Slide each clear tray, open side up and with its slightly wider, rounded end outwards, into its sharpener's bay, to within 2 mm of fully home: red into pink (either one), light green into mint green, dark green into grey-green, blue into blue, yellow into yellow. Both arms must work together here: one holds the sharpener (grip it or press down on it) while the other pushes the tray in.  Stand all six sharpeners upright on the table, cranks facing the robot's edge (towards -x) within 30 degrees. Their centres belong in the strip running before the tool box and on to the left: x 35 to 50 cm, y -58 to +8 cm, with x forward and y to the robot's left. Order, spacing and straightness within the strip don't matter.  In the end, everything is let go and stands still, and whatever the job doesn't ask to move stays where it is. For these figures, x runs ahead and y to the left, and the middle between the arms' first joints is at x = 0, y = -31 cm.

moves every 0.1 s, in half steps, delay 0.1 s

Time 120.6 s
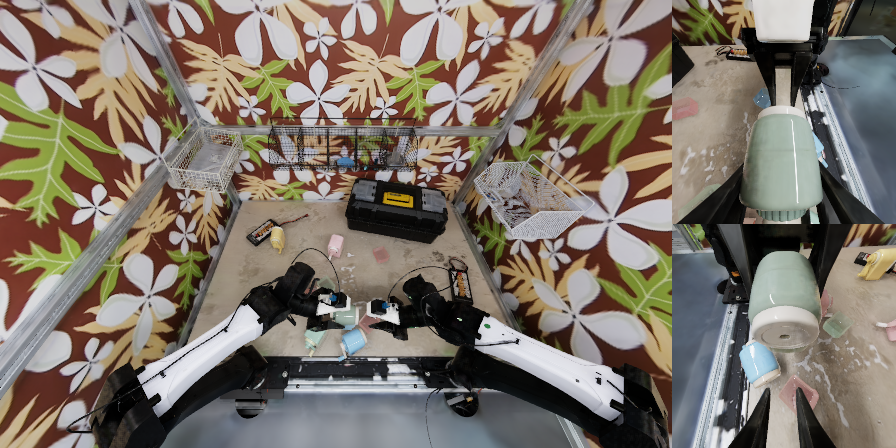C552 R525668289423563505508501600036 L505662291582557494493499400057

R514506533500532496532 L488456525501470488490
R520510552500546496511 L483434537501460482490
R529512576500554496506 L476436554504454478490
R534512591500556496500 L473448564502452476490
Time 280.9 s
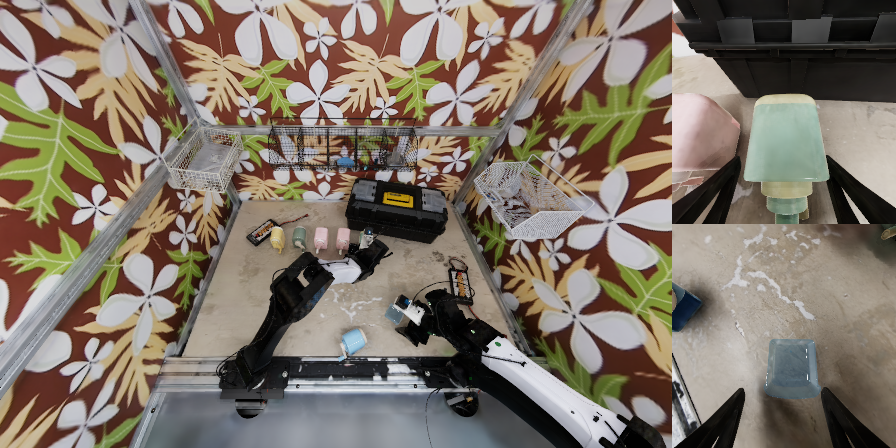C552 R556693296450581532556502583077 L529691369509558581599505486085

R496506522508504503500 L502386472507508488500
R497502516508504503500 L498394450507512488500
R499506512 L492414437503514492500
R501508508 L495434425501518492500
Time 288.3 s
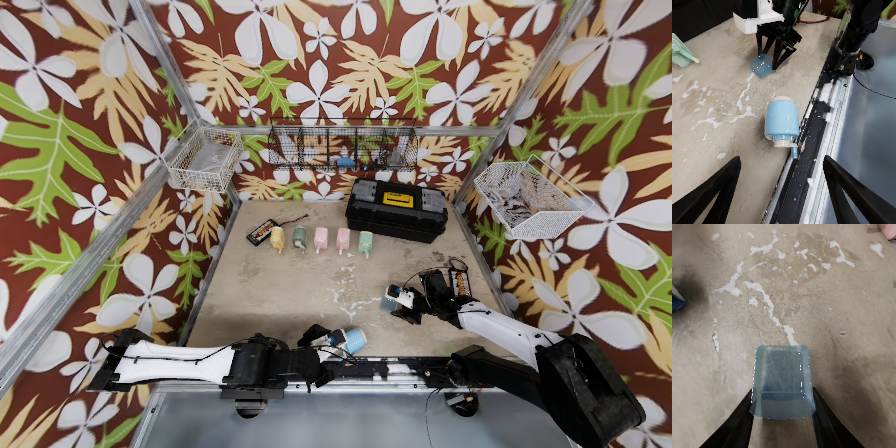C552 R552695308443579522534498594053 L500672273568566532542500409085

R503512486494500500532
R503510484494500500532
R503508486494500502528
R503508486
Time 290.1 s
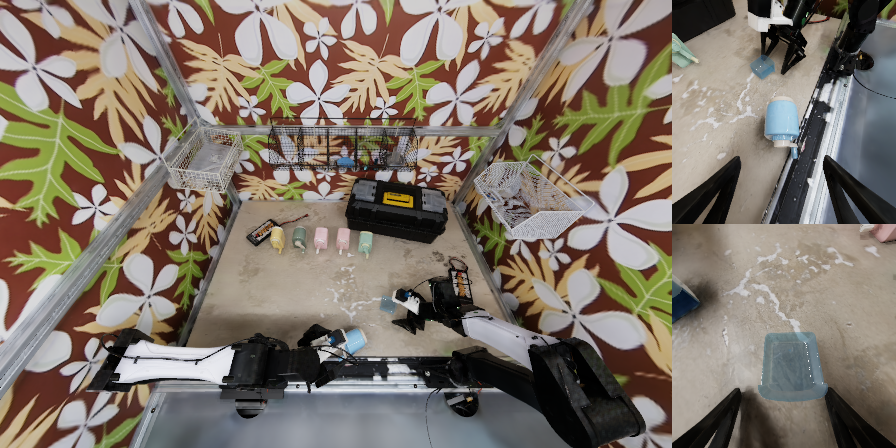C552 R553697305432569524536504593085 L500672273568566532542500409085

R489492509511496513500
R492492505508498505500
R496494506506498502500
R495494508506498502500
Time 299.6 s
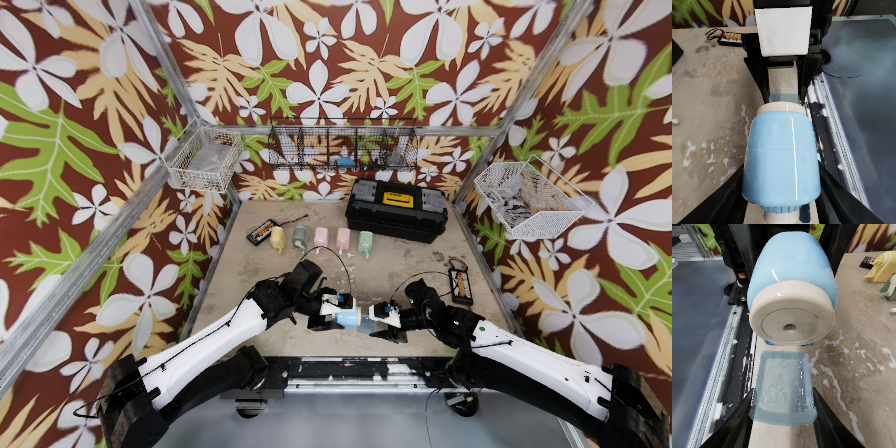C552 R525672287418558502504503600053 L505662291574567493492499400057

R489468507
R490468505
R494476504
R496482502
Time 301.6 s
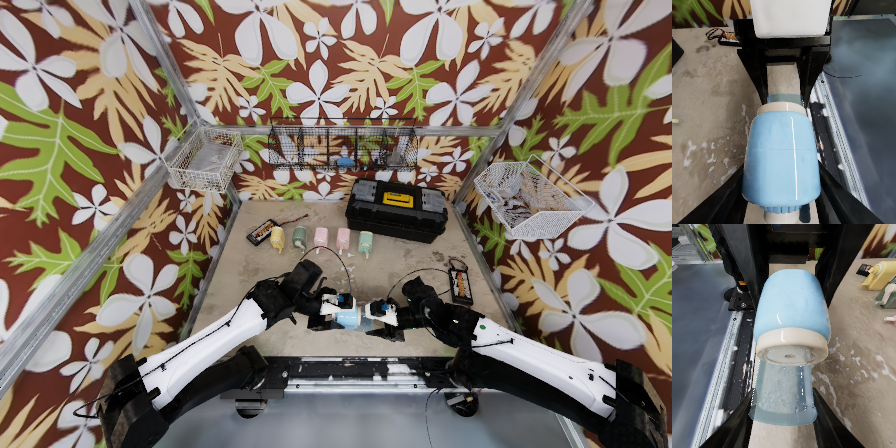C552 R522668287418558503505502600053 L505662291574567493492499400057

R491498507490500505490
R487496507496500502490
R486494505504498500490
R482494505506498500490
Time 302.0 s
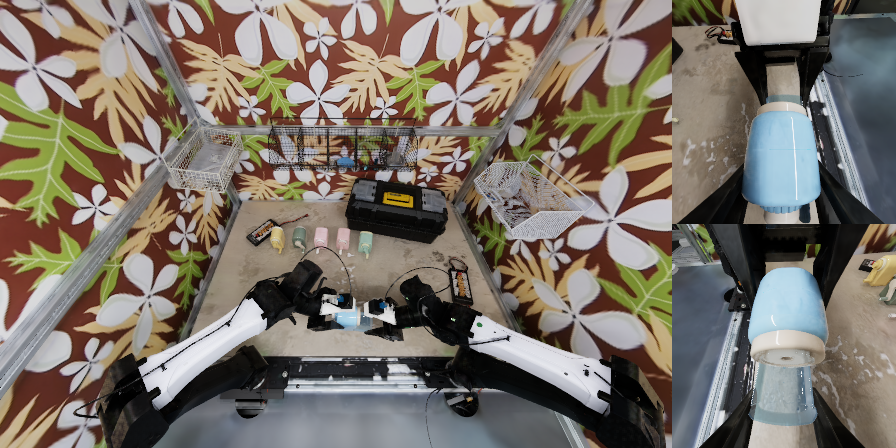C552 R522668288419558502505505600053 L505662291574567493492499400057

R479498507
R484498505
R484500505
R486500505502500500490
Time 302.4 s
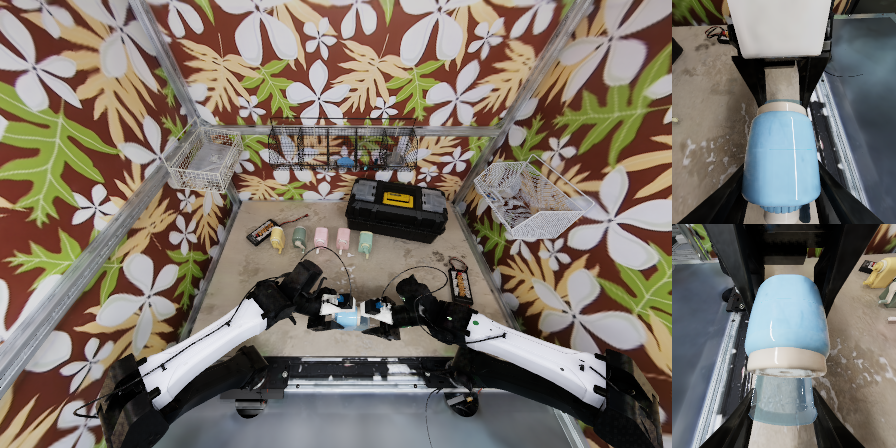C552 R520668288419559502505503600053 L505662291574567493492499400057

R482500505
R482500505
R488502505
R492502505
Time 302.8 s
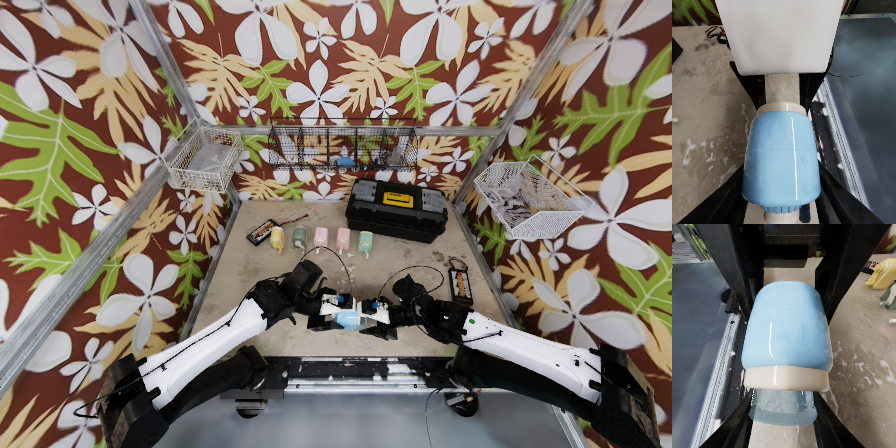C552 R518668288420560502505503600053 L505662291574567493492499400057

R494502504
R496502504
R496502504
R496502504
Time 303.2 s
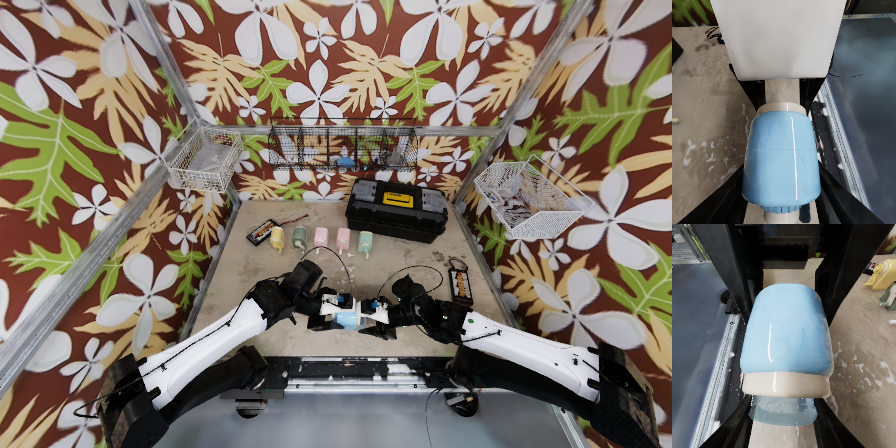C552 R517668289420559502505503600053 L505662291574567493492499400057

R498502502
hold
hold
hold
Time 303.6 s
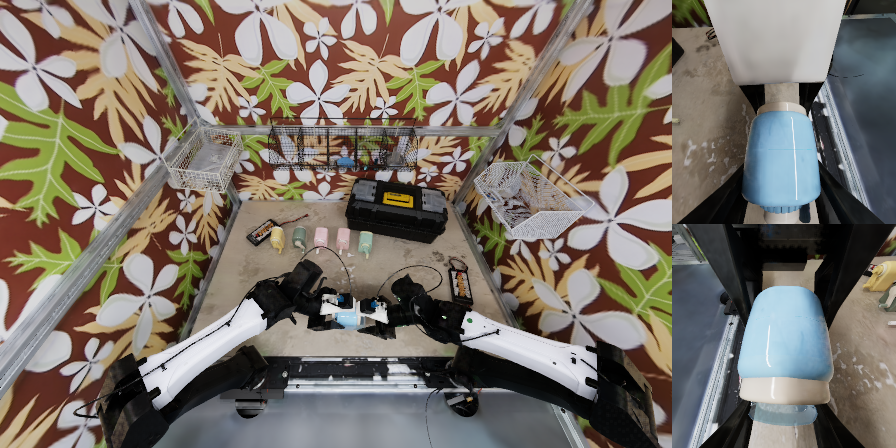C552 R517668289419559503505502600053 L505662291574567494492499400057

R500502500502506500522
R502502500502512500522
R516502499503510508520
R532504500503508516500
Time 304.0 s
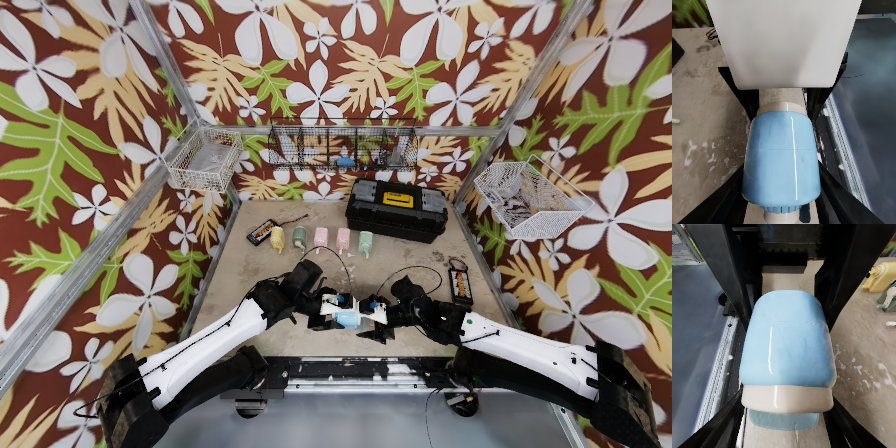C552 R516668288419558505507501600074 L505662291574567494492499400057

R530504500501506514500
R528498500499502514500
R522492496499498514500
R527496492499498512500
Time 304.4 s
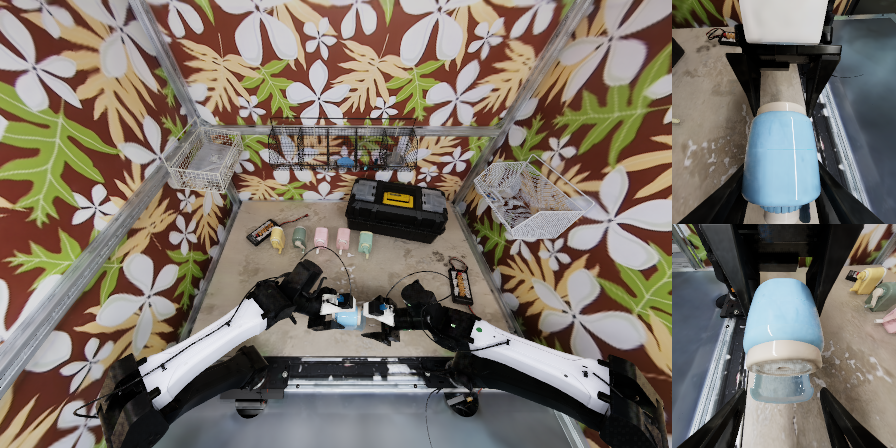C552 R520668289416553509511500599075 L505662291574567494492499400057

R523498490499496510500
R521502487497494510500
R521506489497494508500
R523506488497494508500
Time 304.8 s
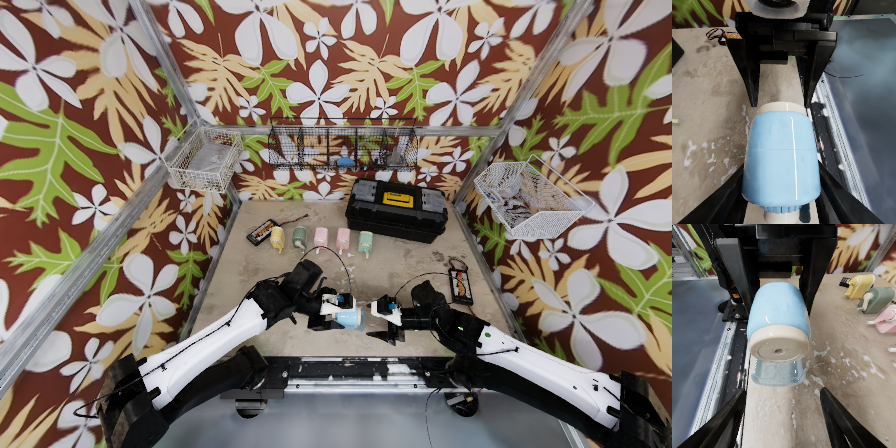C552 R524666289413548510512500599075 L505662291574567493492499400057

R519502487500494506500
R515504487500494504500
R509508487498494502500
R509516487496494498500
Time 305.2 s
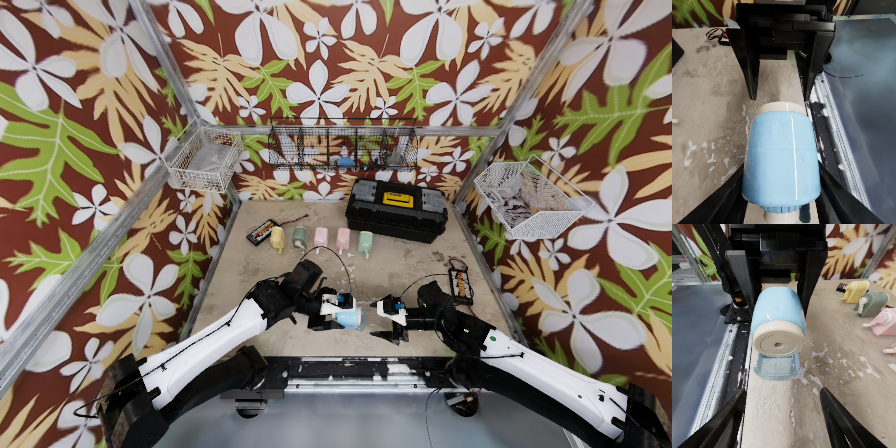C552 R526665289411545510511500599075 L505662291574567493492499400057

R509516489496496498500
R509514491496496498460
R509516491496496498460
R507512492496496498471
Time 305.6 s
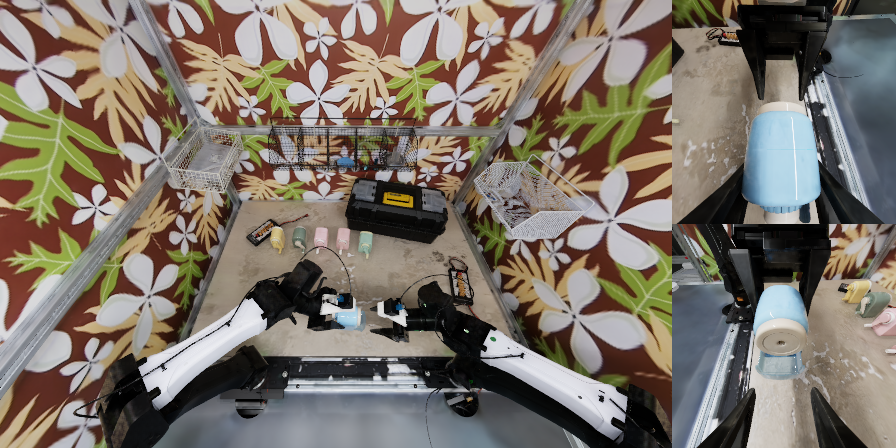C552 R526666289411545509510500599035 L505662291574567493492499400057

R505508492498498498491
R502504496498498500495
hold
hold
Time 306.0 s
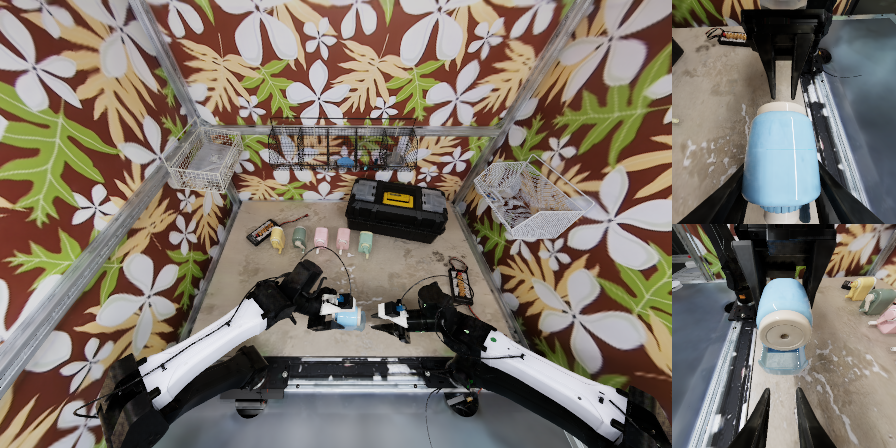C552 R527667288411545508509501600027 L505662291574567493492499400057

hold
hold
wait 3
R482500503
R464500503
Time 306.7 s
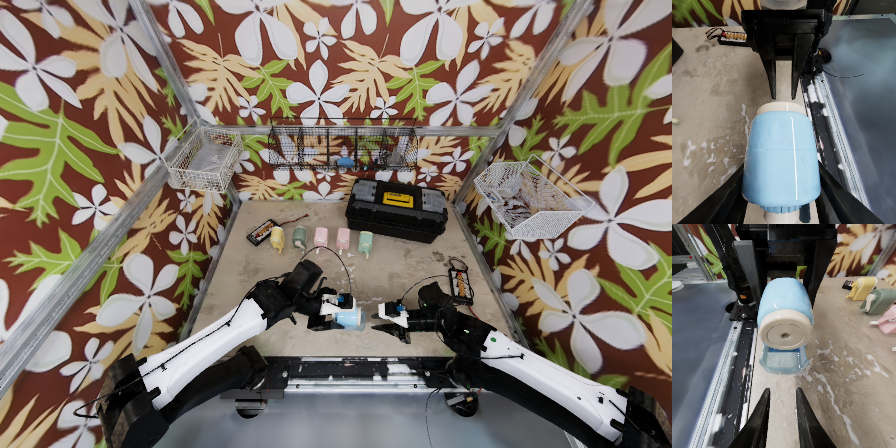C552 R527667288411545507509501600026 L505662291574567493492499400057

R449500508
R441494514504506502500
R446480522508508507500
R448466528509510509500
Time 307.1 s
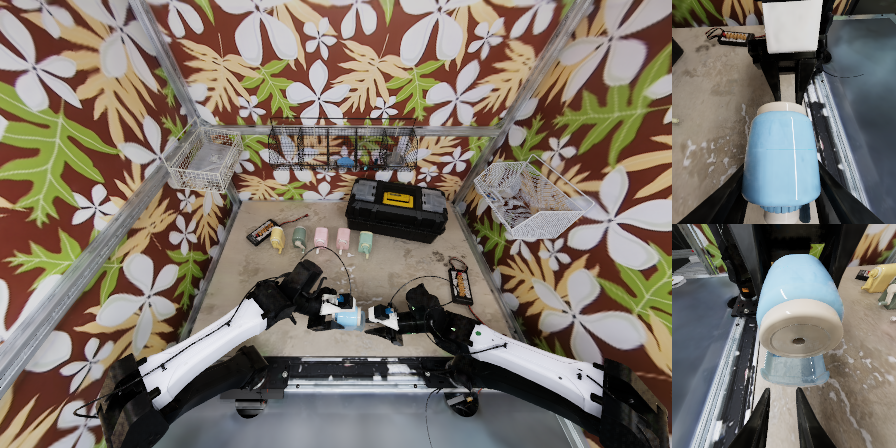C552 R521673286414550502506506600026 L505662291574567493492499400057

R452456529511510511500
R452460525511508511500
R465468520507508509500
R475472518507506509500
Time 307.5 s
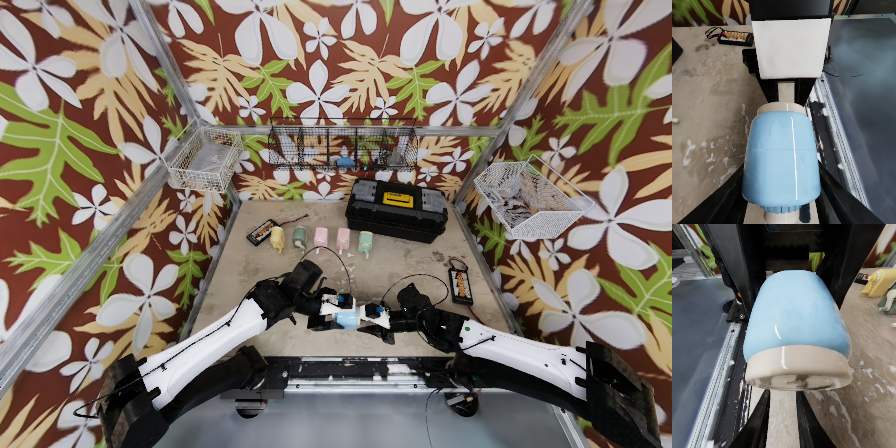C552 R516672287413549504507504600026 L505662291574567493492498400057

R479464519509506511500 L504496502
R479462519509506511500 L504494502
R479464517509504511500 L504496502
R479464517509504511500 L504496502
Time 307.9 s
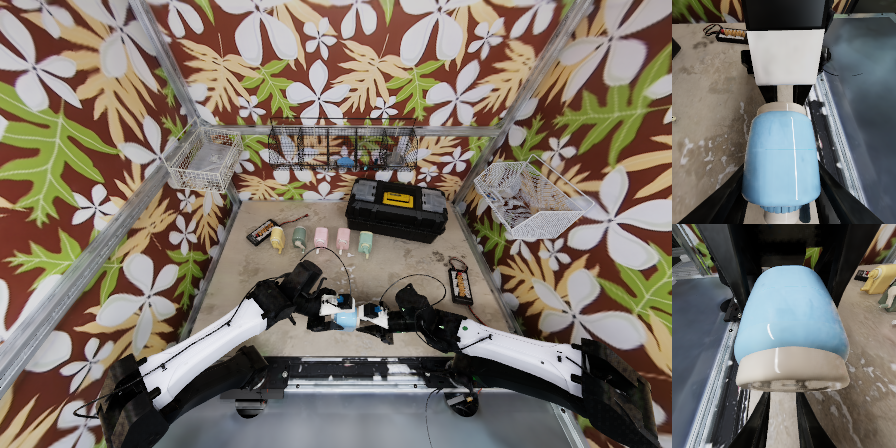C552 R516672288414550505509504600026 L505662291573567493492498400057

R501464512507502511500 L504496504
R520464507507502511500 L504496502
R526466504507500511500 L504496500
R534482496502498500500 L504498500
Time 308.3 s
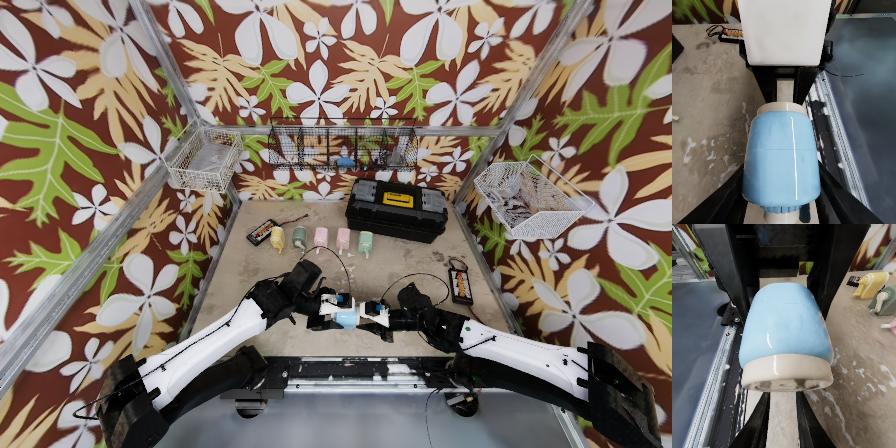C552 R516668289412546509511501599026 L505662291574567494493499400057

R539512487495494488500 L500500498
R541528483491494479500 L498502498
R533530482491494481500 L496504496
R531532482491494481500 L496504498
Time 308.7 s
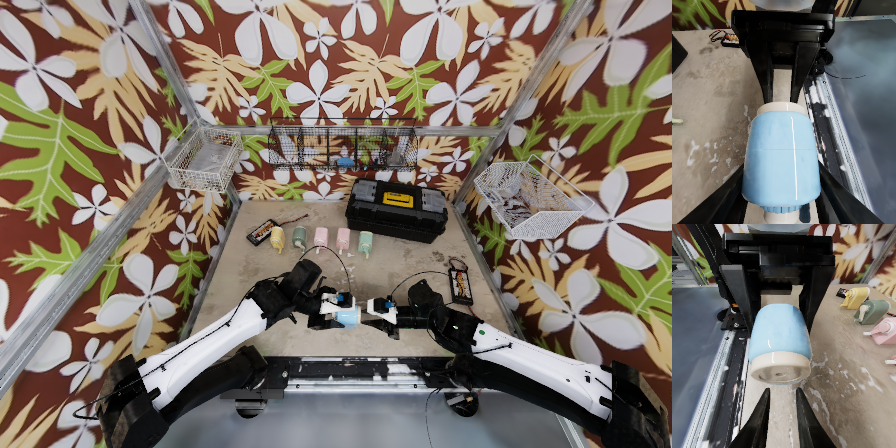C552 R519663290411544511511498599026 L505661292575566494492500400057

R533532482489496483500 L496504498
R535528484489496483500 L496504498
R533522482491496483500 L496504498
R533522482491496483500 L498502498
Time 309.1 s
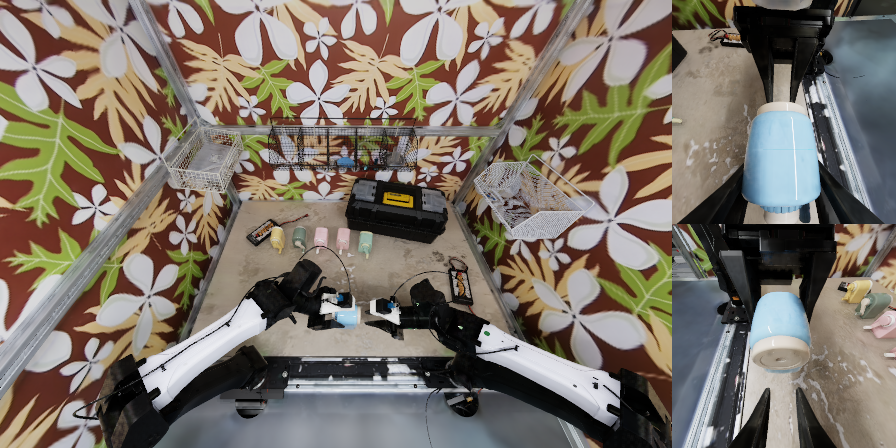C552 R522664290413548511511498599026 L505662292575566494492500400057

R527524482491496485500
R523528484489496487500
R519528483489496487500
R515524485491496489500
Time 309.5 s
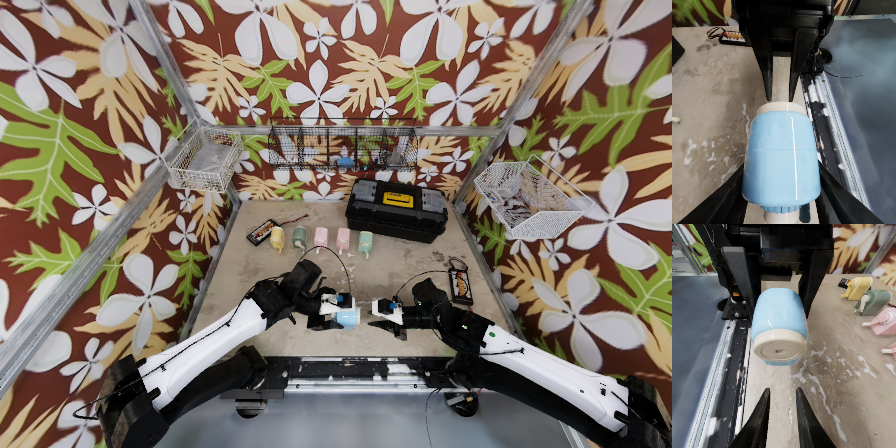C552 R524664290414551511511498599026 L505662291574567494492499400057

R515522485491496491500
R515522487491496491500
R513520487492498493500
R509516491494498496500
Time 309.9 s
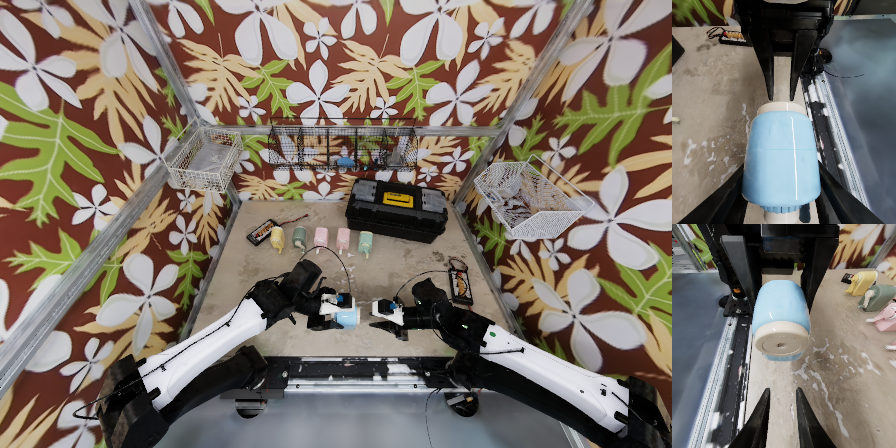C552 R525666289416553509510499599026 L505662291574567494492499400057

R505510492
R502508494
R502506496
R502506498
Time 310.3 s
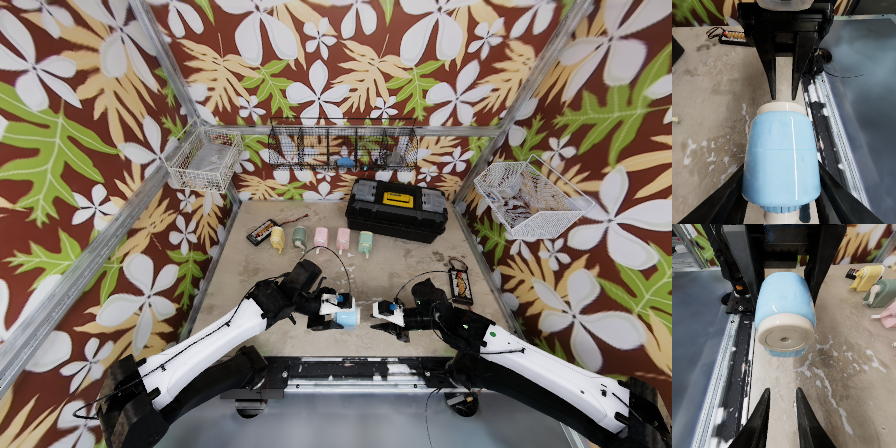C552 R526666288416554507509501600026 L505662291574567494492499400057

R502506498
R502506500
hold
hold
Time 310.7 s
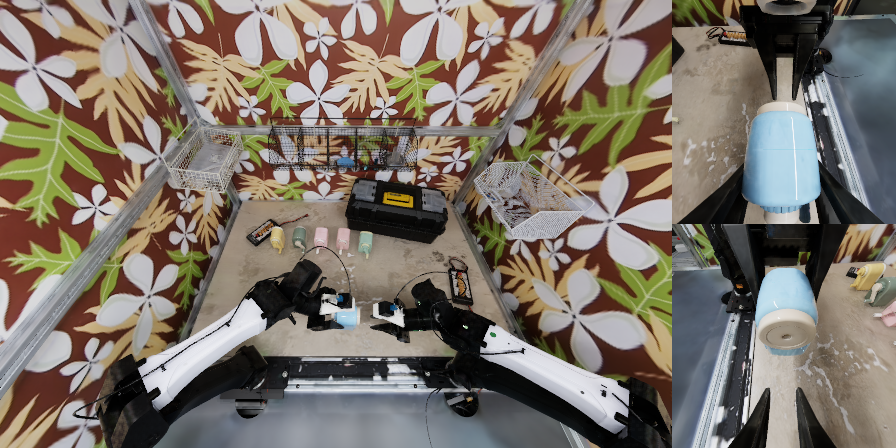C552 R526667288416554507509501600026 L505662291574567494492499400057

hold
R504498504500508498540 L496500506500490498490
R510498507500514496540 L491502509500482494490
R523494514500528494540 L477506518501468488490
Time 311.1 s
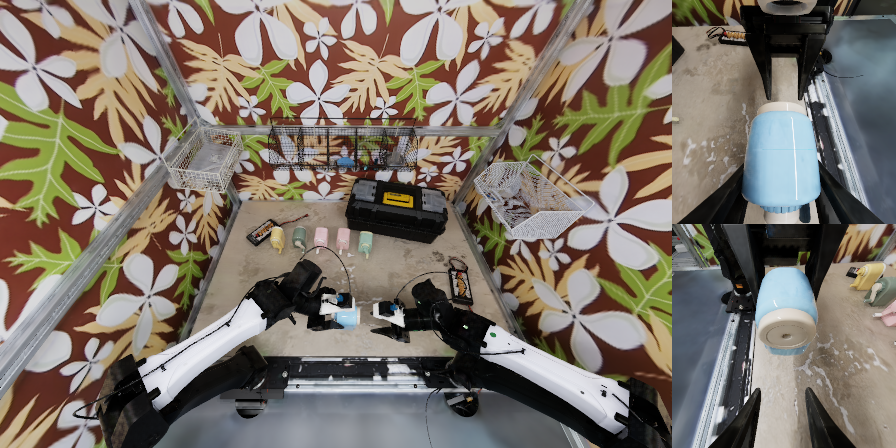C552 R526667288416554508510501599055 L505662291575566494493499400057

R537496523497542490519 L464512530501456484490
R554498532495550486510 L451514545504448478490
R569500541491556483500 L446514558506446474490
R583498548491556483500 L439514564508448476490
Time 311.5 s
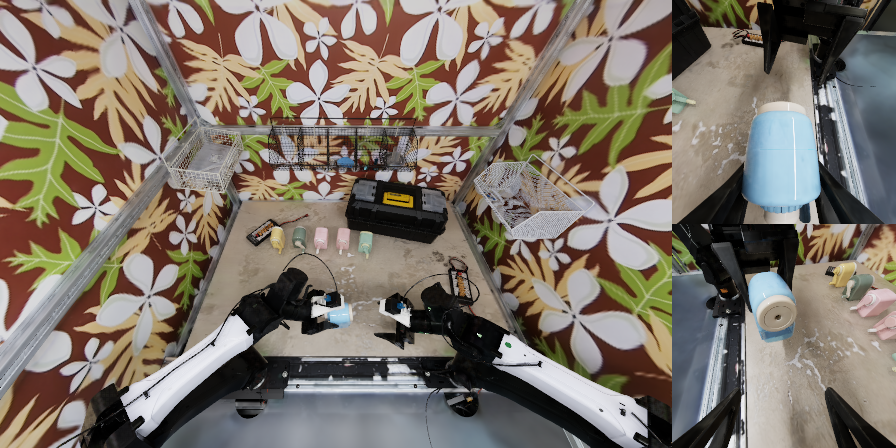C552 R532664290420555523528500596085 L498664294580559512516499401057

R589488552493554485500 L437512566508452478490
R577484546495544488500 L446508554507464482490
R576480537495538490500 L444510548507468486490
R576480535495534490500 L443512546505470488490
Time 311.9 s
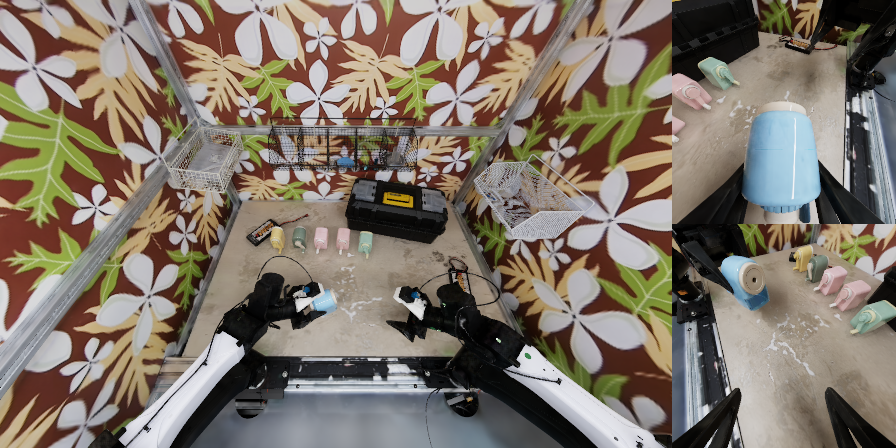C552 R543663297430560539549500587085 L488667303579553531538499407057

R578476536495534492500 L436514548507470490490
R572474529495528492500 L434518550506470494490
R567476523494524494500 L435518548508472497490
R561476520496522494500 L435518548508472499490
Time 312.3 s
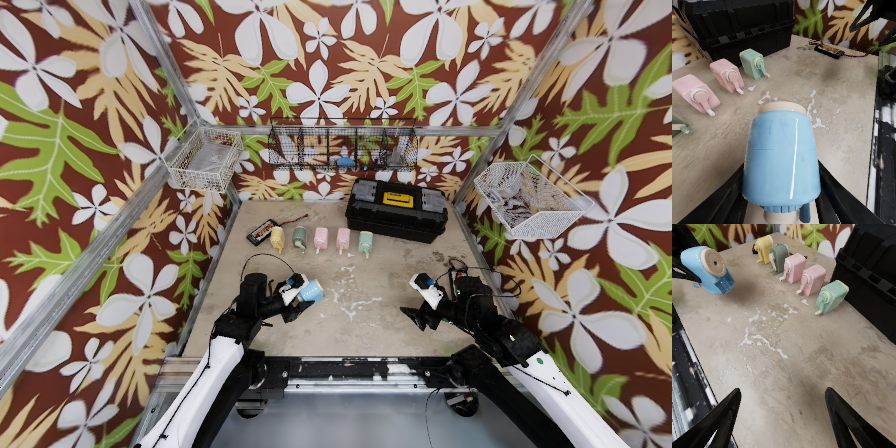C552 R556661304442563552567500574085 L477669311572550547556498417057

R553480518494522494500 L432520549508472499490
R547482517492522493500 L432522549506472498490
R545480519492524495500 L432522549508470501490
R541482517494528496500 L432520551510470501490
